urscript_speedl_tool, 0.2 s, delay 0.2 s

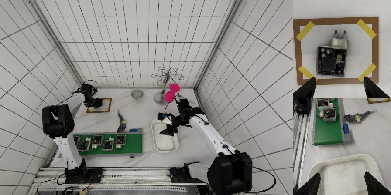R 91 622 288, -71 71 5, 9 2 100, 77. L -424 734 538, -3 93 36, 100 2 1, 75. Camera 800, 0 76 65, 100 0 0

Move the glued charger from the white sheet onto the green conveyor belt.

speedl(in_tool([0.000, 0.000, 0.000, 0.00, 0.00, 0.00]), a=5) # right
rq_move(44) # right
speedl(in_tool([0.003, -0.024, 0.005, -0.02, 0.01, 0.05]), a=5) # left
rq_move(49) # left
